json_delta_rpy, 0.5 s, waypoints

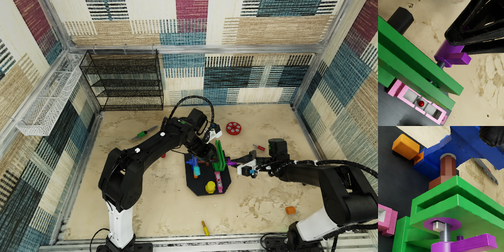R 302 -127 104, 30 88 -37, 71 5 70, 17. L 293 -32 158, -8 -61 -79, -67 -55 50, 33. Camera -147 70 872, 65 -2 -76, -4 -100 -1

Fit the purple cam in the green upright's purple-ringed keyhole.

{"right": {"position": {"x": -0.6, "y": 11.9, "z": 0.1}, "rotation": {"roll": -0.4, "pitch": -0.2, "yaw": -0.5}, "grip": 0.15}, "left": {"position": {"x": -0.2, "y": 0.2, "z": -0.2}, "rotation": {"roll": -0.1, "pitch": 0.0, "yaw": 0.1}, "grip": 0.36}}
